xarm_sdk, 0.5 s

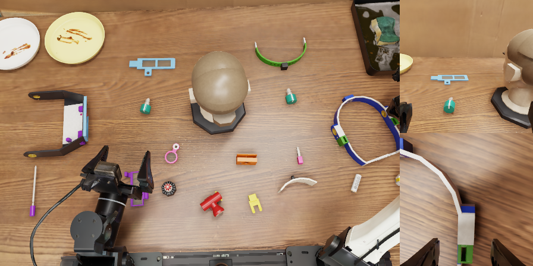R 367 -473 65, 25 9 -97, 34 -94 0, 42. L 236 207 188, 98 -21 -5, -21 -97 10, 94. Camera 36 34 888, 33 1 -94, -3 -100 -3
right.set_servo_cartesian([367.0, -473.1, 65.4, -180.0, -15.1, 19.8])
right.set_gripper_position(377)
left.set_servo_cartesian([236.5, 207.5, 188.1, 115.3, -83.4, 52.4])
left.set_gripper_position(850)

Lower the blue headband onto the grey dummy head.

right.set_servo_cartesian([371.1, -472.8, 36.4, -180.4, -15.3, 19.0])
right.set_gripper_position(366)
left.set_servo_cartesian([236.5, 207.5, 188.2, 115.2, -83.4, 52.6])
